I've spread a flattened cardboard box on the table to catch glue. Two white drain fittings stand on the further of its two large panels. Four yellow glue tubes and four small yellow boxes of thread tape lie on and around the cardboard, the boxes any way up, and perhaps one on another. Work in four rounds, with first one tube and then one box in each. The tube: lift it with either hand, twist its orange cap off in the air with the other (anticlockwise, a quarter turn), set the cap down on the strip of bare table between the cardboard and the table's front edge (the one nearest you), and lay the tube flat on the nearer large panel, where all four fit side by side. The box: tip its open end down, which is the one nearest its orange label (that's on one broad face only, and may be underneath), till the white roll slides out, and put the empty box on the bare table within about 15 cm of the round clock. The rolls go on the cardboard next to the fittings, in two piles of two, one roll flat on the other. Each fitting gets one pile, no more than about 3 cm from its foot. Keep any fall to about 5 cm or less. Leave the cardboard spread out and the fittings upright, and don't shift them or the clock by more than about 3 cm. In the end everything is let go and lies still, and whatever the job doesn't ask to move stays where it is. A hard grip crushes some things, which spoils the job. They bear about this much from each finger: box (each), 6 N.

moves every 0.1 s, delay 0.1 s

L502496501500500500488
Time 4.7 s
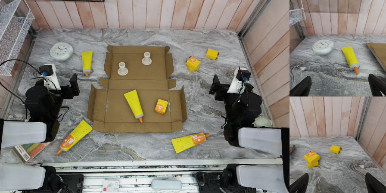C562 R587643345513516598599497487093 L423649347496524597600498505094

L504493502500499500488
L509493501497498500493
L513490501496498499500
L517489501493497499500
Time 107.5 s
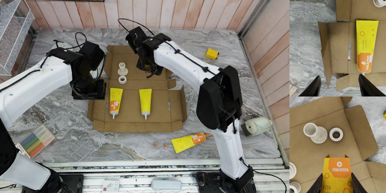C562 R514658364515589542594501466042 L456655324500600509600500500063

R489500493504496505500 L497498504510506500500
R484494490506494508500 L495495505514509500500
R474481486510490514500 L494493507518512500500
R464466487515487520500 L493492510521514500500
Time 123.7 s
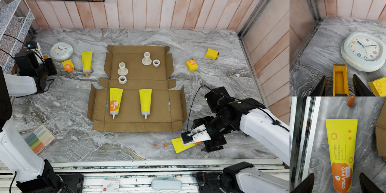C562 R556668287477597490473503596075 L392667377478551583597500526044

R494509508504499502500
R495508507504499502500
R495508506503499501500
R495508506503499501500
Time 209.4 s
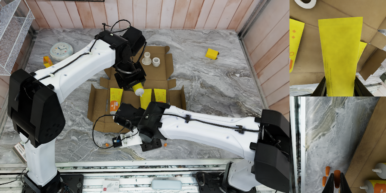C562 R507664287498600507474493596011 L498651334530595501588472539040

R510524489494499496490
R509523490494499496490
R509522490495499496490
R510522490495499496490
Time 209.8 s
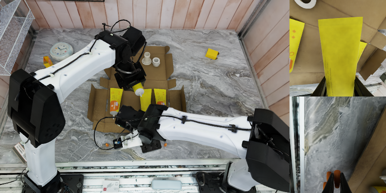C562 R507668286497600505474494597011 L498651334530595501588472539040

R511521490495499496490
R511521490495499496490
R511518490495499495490
R511516490494499495490
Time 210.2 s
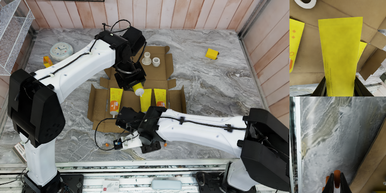C562 R507671286497600505475494597011 L498651334530595501588472539040

R509514491495499496490
R508513492495499496490
R508512491495499496490
R509512491495498496490
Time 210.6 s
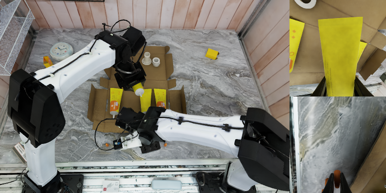C562 R507671287497600505475494597011 L498651334530595501588472539040

R509511491495498496490
R509511491495499496490
R509511491495499496490
R510511491495499496490
R509510491495499496490
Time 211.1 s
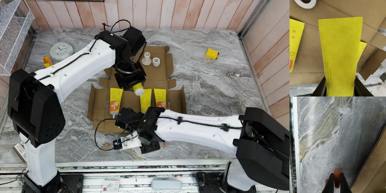C562 R507672286497600504474495597011 L498651334530595501588472539040

R508507493496499497490
R505504496498499498490
R504501497
R503500498
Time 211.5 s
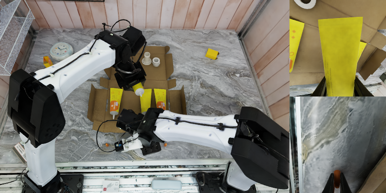C562 R508674285499600501474498597011 L498651334530595501588472539040

R502500499
R502500500
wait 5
R500499500500500500524
R500499500500500500524
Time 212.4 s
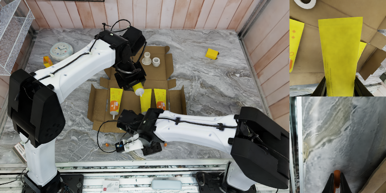C562 R509674284500600501474499596015 L498651334530595501588472539040

R500499500500500500519
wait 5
R496490502501500502500
R492481504502500504500
R492473504502500504500
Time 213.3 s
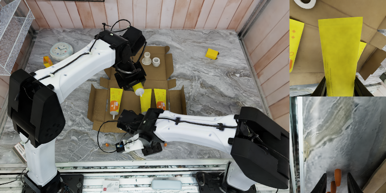C562 R510674284501600500474500596034 L498651334530595501588472539040

R491466505502500505500
R495462506502501505500
R501462507502501504500
R512467510500503503540
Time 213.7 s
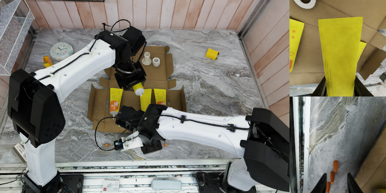C562 R509666285498600502474498597034 L498651334530595501588472539040

R519472514500504503540
R526477519499506504527
R529482521498506504507
R531486522498506505500
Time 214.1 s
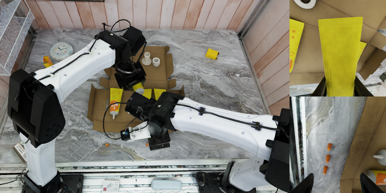C562 R516659292495600502482498598080 L498651334530595501588472539040

R530488523498506505500
R527488524499506506500 L499499499501501501490
R524487526499506507500 L497498498503502503490
R521485528501505508500 L495500494505506506490
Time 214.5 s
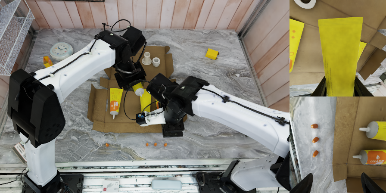C562 R527655301492600501493499600080 L498651334530595501588472539040

R518483530502505509500 L492503490508509510490
R517485532502505509500 L488509486510513514490
R517487535501506509500 L487513482512516517490
R517488537502506509500 L486514483514517518490
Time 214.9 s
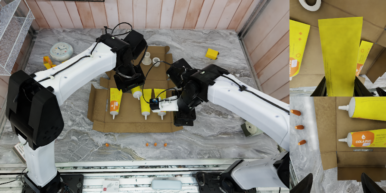C562 R537653310486599501504499600080 L496654330521598503593479529040

R518490538502506509500 L485515486516518518490
R517493537501506509500 L485515490517517516490
R517493539502506509500 L486515493517516515490
R515493540503506509500 L489515498515512512490
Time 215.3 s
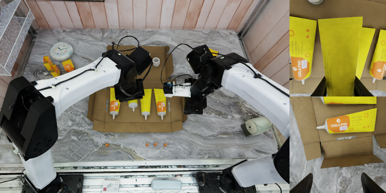C562 R546652321480598504515499599080 L492660324507599511599492511040

R515493541504506509500 L492514501513510509490
R515493543504506509500 L494515503510507506490
R515494545505506509500 L495515503508505505490
R515495545506506509500 L497514503506503504490
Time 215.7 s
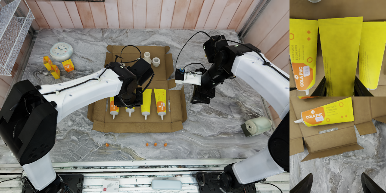C562 R554651333475597507524500597080 L490666323502598517600497504040

R515496544506506509500 L498514502505503504490
R515496545506507509500 L497514500504502504490
R516496546506507509500 L496516499502502504490
R516497546506507509500 L495517498502502505490
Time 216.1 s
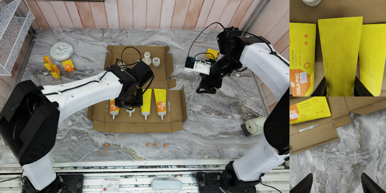C562 R562652344470595512534499594080 L490668324503598520600496503040

R516497545506507508500 L495518498501502505490
R516498545506507508500 L494520497501502505490
R516498546506507508500 L494520496501502505490
R516500546506507508500 L494517496500501505490
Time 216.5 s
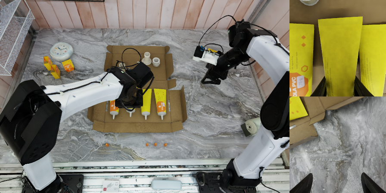C562 R570653356466593517542499591080 L491670325503598521600496502040

R517501545506508508500 L495514497500501505490
R517501544506508508500 L496513497500501505490
R517501544506508508500 L496511497501501504490
R517501545506509508500 L496510497501502504490
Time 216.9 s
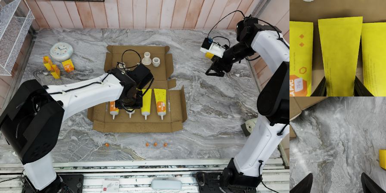C562 R577655366464591522548498588080 L490671324503598520600497502040

R516503543505509508500 L496510497501501504490
R516504542504509508500 L496509497500501504490
R516505540504509508500 L496508498500501503490
R514505537504509508500 L497504499
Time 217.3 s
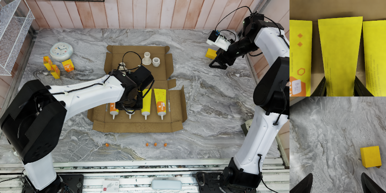C562 R585658380462588529556497583080 L490673324501598521600499502040

R513505533503508507500 L498501499
R510504529503507507500
R507503526503506506500
R505503521502505506500
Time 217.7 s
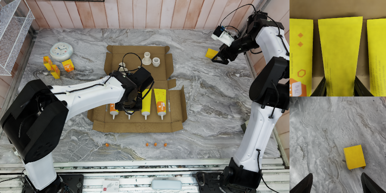C562 R590661388461585534561497579080 L489673324500598521600500501040

R504502519502505505500
R503501517502504505500
R503501515502504505500
R502500514502503505500
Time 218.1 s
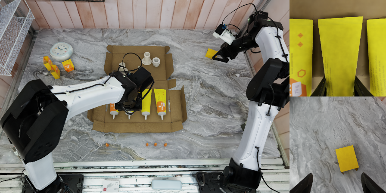C562 R592662391460585535564497577080 L489673324500598521600500501040

R502501513502503504500
R501501512502503504500
R501501512502503504500
R501500512502503504500
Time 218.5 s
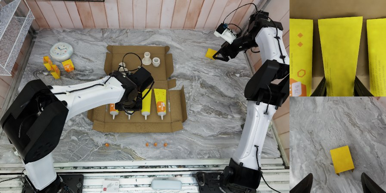C562 R594663394460584536565498576080 L489673324500598521600500501040

R502500512502503504500
R500503509501502504500
R499506506500502504500
R497507504500502504500
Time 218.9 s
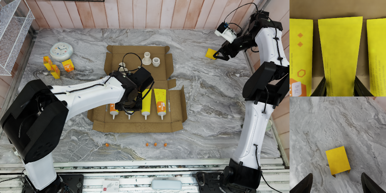C562 R595664395460584537566498575080 L489673324500598521600500501040

R497504504501502504500
R497503505501501504500
R498497507503501503500
R498494508504501503500
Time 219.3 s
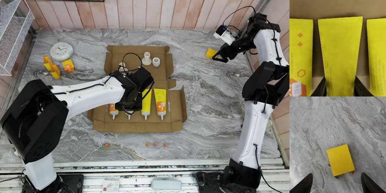C562 R594667394459584535566501575080 L489673324500598521600500501040

R498495508503501503500
R498495508503501503500
R499496507503501502500
R499499504
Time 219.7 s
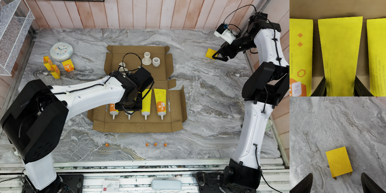C562 R594665396458583537567500575080 L489673324500598521600500501040

R500501502
R500502501
R500503500
R500503499
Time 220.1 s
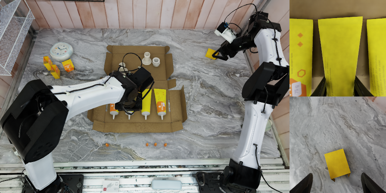C562 R594665397458582539567499574080 L489673324500598521600500501040

R500503499
R500503499
R500502499
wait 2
R499506501 L500500500500500500524
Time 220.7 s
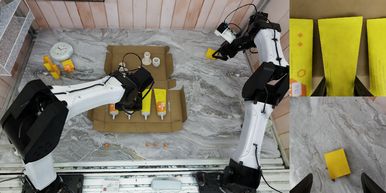C562 R594665397458582539567500574080 L489673324500598521600500501040

R498511503 L500500500500500500524
R497515504 L500500500500500500516
R496518505
R496516505
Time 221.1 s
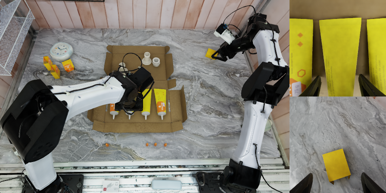C562 R594669397458582538567500574080 L489673324500598521600500501062

R496513505
R495510505
R494509504
R493509504
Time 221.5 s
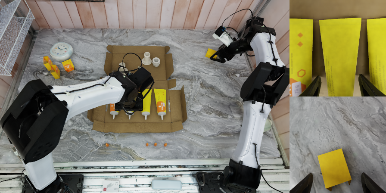C562 R594672398458582539568500573080 L489673324500598521600500501062

R492509504
R493507504
R493505504
R494503502
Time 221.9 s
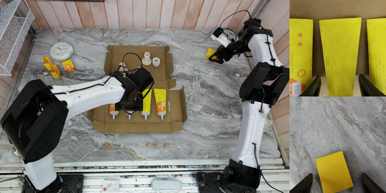C562 R593674399458582539568501574080 L489673324500598521600500501062

R495501502
R495500502
R496499501
R496499501
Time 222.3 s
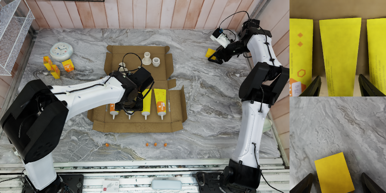C562 R593675399458582539568501573080 L489673324500598521600500501062

R496499500
R496498500
R497499499
R498499499
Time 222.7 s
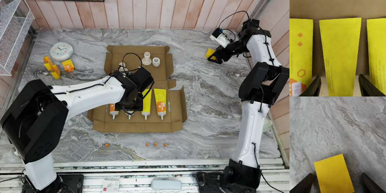C562 R592675400457582539568500574080 L489673324500598521600500501062

hold
hold
hold
hold
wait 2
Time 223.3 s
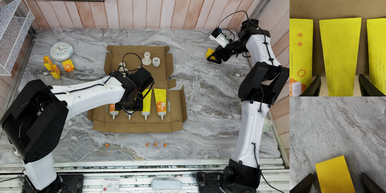C562 R592675400458582539568500574080 L489673324500598521600500501062

hold
hold
hold
R501499500500500500474
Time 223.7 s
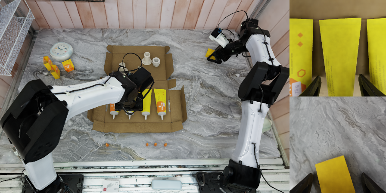C562 R592675400458582539568500574080 L489673324500598521600500501062

R501499500500500500474
R502499500500501500486
R503499501
R502499501
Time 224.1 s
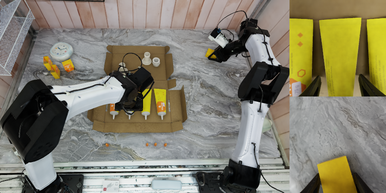C562 R591675399458582538567500574055 L489673324500598521600500501062

R503499501
R503493502502504500500
R503486503503508500500
R503486504503514500500
R503486507504519500500
R502486510504522501500
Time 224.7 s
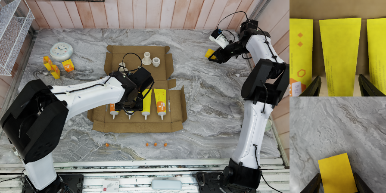C562 R592675397462583540574501567054 L489673324500598521600500501062

R501485513505524501500
R501485515506525501500
R502485514506526501500
R503485513506523501500
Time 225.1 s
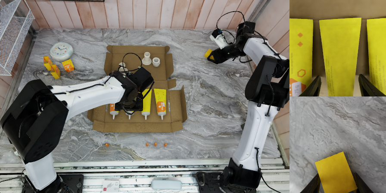C562 R591675397472584547586501551054 L489673324500598521600500501062

R504485513506519501500
R503486514505509501500
R503489515505501501500
R502489514505491501500
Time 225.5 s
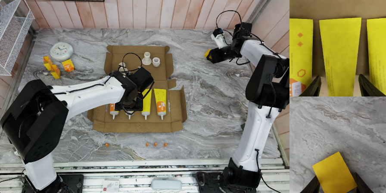C562 R592675397479584550593501537054 L489673324500598521600500501062

R502489513505483501500
R498495510504476501500
R498502504502473502500
R496506500501475502500
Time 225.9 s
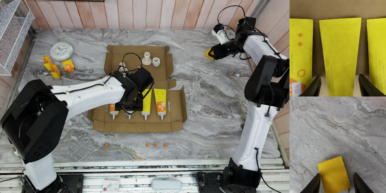C562 R593671400474583550587498549054 L489673324500598521600500501062

R493506498500478503500
R492508496500484503500
R492509497500489504500
R493510497500493504500
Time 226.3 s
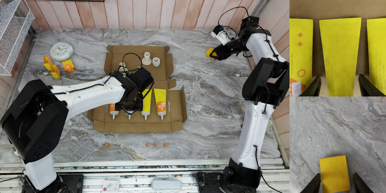C562 R593672399467584543578498563054 L489673324500598521600500501062

R494508501501495504500
R495508502501496504500
R495508502501497504500
R496508502501497504500
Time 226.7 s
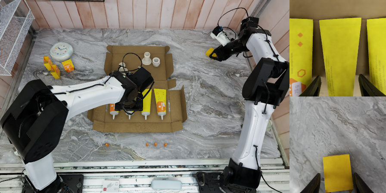C562 R593672399467584543577498564054 L489673324500598521600500501062

R496507503501497504500
R496507503501497504500
R496506503502497504500
R497501504502498502500
R498497504503499501500
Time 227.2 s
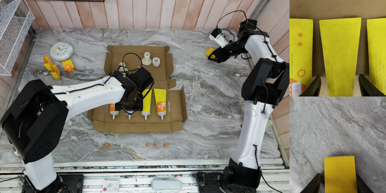C562 R592675398463583541575501566054 L489673324500598521600500501062

R500497504
R501497503
R501498502
hold
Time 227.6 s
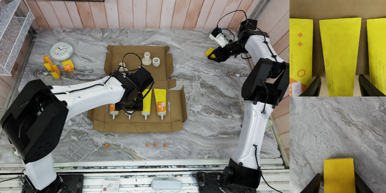C562 R591674399462582542575500566054 L489673324500598521600500501062

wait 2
R501499500500499500500
R501500501500498500500
R501500501500496500500
R500502500499495500500
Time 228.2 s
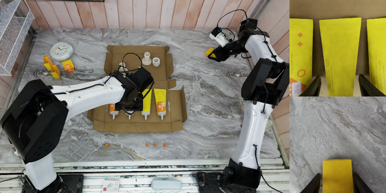C562 R592674401462582544574498567054 L489673324500598521600500501062

R499504497498497500500
R500504495497498501500
R500503494497499501500
R500503495
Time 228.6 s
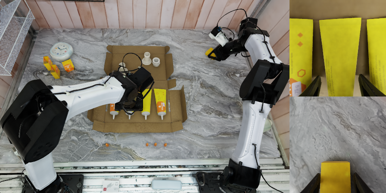C562 R591674401461582542572499569054 L489673324500598521600500501062

R500502497
R500502499
hold
hold
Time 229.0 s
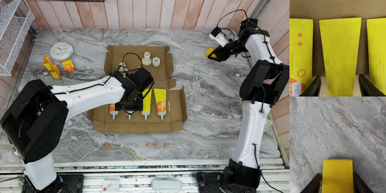C562 R591675400460582541572500570054 L489673324500598521600500501062

hold
R500498501
R500498501
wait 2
R500499501501500500491
R500499501501500500491
R500499501500500500495
